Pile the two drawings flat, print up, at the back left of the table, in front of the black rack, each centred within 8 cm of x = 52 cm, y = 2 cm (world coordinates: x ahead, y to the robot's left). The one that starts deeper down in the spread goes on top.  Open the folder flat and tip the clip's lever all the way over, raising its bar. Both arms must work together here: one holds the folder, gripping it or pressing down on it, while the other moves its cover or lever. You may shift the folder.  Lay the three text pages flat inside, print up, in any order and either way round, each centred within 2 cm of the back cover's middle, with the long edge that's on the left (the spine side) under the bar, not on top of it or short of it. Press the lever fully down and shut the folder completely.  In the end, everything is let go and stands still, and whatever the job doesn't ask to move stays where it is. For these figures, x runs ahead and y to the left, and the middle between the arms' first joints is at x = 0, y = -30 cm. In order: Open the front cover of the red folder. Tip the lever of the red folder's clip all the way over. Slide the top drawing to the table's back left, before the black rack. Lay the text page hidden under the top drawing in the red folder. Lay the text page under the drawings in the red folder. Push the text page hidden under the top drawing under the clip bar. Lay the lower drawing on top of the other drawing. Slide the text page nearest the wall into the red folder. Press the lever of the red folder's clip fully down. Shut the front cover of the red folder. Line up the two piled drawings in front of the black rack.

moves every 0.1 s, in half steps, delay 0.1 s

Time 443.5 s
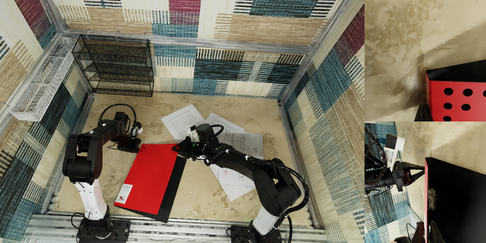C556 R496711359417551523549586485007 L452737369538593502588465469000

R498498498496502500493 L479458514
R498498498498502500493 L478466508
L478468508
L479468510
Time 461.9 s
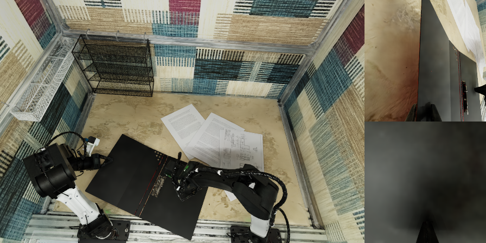C556 R512741319499600500587500549000 L424732354576553537563426478015

R505508492 L493516521520500497500
R505510492 L493512521520500499500
R505508492 L493508521522500498495
R505508492 L493508521520500499495
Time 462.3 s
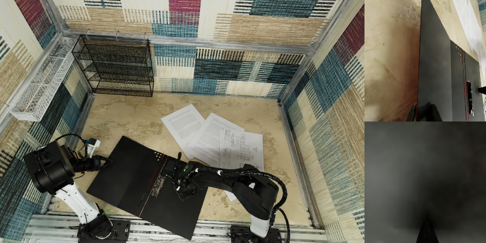C556 R512741319499600501587500549000 L423735354577552537562425478015

R505508492 L493512519520500499495
R506508494 L493514519520500501507
R506508494 L493514519520502503500
R505508492 L495512518520502505500
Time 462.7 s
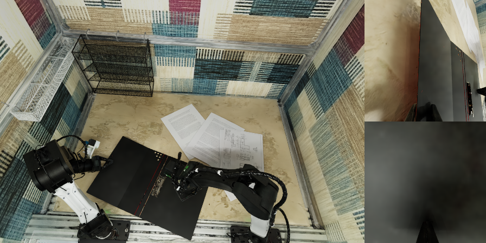C556 R512741319500600501587500549000 L423737354578550539560423479015

R506508494 L495510518519502507500
R506508494 L495508518519502507500
R506508494 L493508517519502507500
R506508494 L493508517519502507500
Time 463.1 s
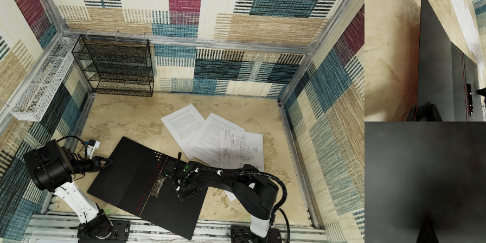C556 R512741319500600501587500549000 L423737354578549539560423479016

R506508494 L493506517519502507500
R506508494 L493506517517504509500
R504508494 L491506515515502509500
R504508494 L491504515515502509500
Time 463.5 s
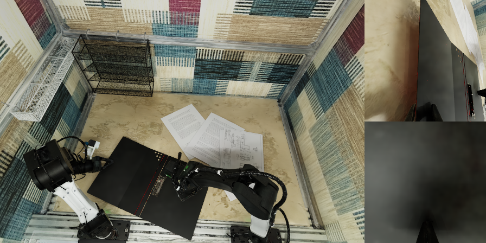C556 R513741319500600501587500549000 L423737355578548541559423478016

R504508494 L491504513513502509500
R504508494 L491502513511504509500
R504508494 L491502511511504509500
R504508494 L491502511511504509500
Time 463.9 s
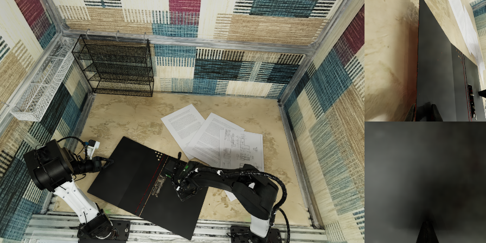C556 R513741319500600501587500549000 L424738355578547542559423476016

R504508494 L491502511509504509500
R504508494 L491502511509504509500
R504508494 L491502511509502509500
R504508494 L491502511509502507500
R504508494 L491502509507502508500
R505508492 L490502507504502506507
R506508494 L490502507504502506500
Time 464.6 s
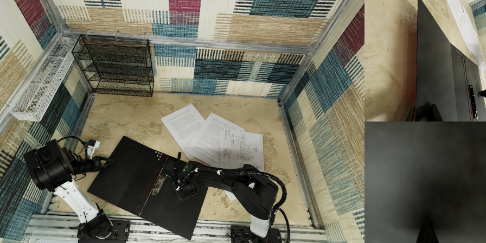C556 R512741320500600501587500549000 L424738356578547542560424474017

R506508494 L492502505502500506500
R505508492 L494502502
R505508492 L494500502
R505508492 L494500502
R505508492 L494500502
R506508494 L494500502
R505508492 L494500502
R505508492 L494500502
R505508492 L494500502
R505508492 L496500502
R506508494 L496500502
R506508494 L496500502
R504488494502496496506 L494500502
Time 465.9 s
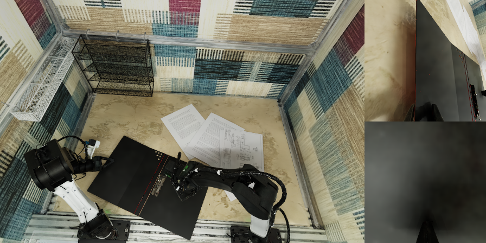C556 R512741320500600501587500549000 L423738356578547542560425472017

R502466494506494494506 L496500502
R496454494517488489510 L496500500
R486442503527482488509
R469438514539478489512 L500500496496500500507
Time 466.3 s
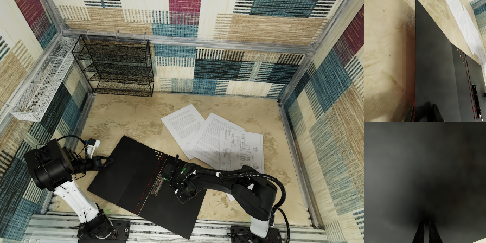C556 R512740317505600502584495554007 L423738357577547543561426471018

R459440521545478491508 L500500496
R445450522547478489511 L500500496
R435460521547480487507 L503500492494500498500
R427466521549480487510 L505500490494500496500
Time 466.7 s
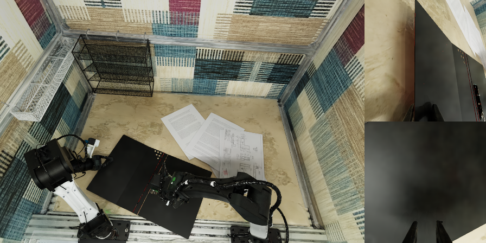C556 R503735315511597523573476565023 L422738358576548543562428470018

R425464523549480489507 L505500490494500496500
R425460523551480490510 L505500490494500496500
R424456525551480490507 L505500490494500496500
R423454523551480490511 L505500490494500496500
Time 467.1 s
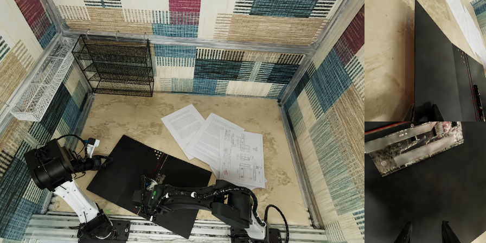C556 R492736315513590541562460568034 L422738358576548543562428470018

R423452523551480490507 L505500490494500496500
R427452523551480490510 L505500490494500496500
R438454524549480491507 L505500490494500496500
R454454523542484493500 L505500492494500496500
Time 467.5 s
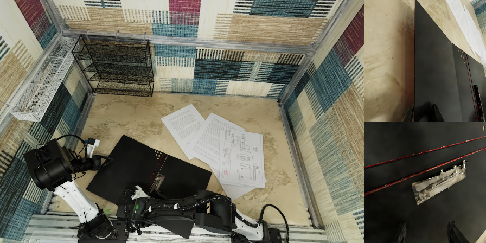C556 R478736314512578562549441564049 L422738358576548543562428470018

R474466526530490496500 L505500492494500496500
R486474527520496501500 L506500494
R490482525516498503500 L506500496
R487488521512498505500 L504500496
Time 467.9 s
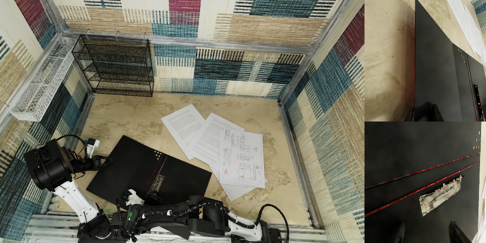C556 R475736315512572569543434561049 L422738357576548543562428470018

R487490519510500505500 L504500496
R489496517508500505500 L504500498
R491502515506500506500 L504500498
R491502513504502506500 L504500498
